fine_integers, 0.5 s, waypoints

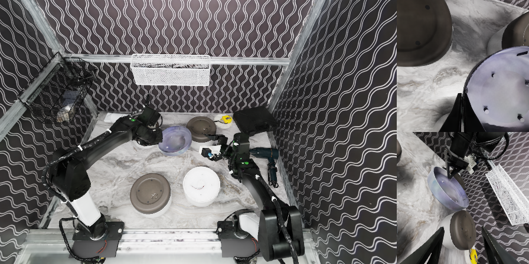R 317 -151 222, 60 76 -25, 57 -19 80, 64. L 369 82 160, 38 -17 -91, 3 -98 20, 3. Camera -153 -94 885, 62 -3 -78, -1 -100 3
31742,-15114,22155,14459,19746,18981,6443,36860,8190,16033,28943,1081,5700,324

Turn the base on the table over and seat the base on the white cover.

34381,-12351,25155,3633,20057,18902,6440,39226,5756,16833,26617,1555,4431,0
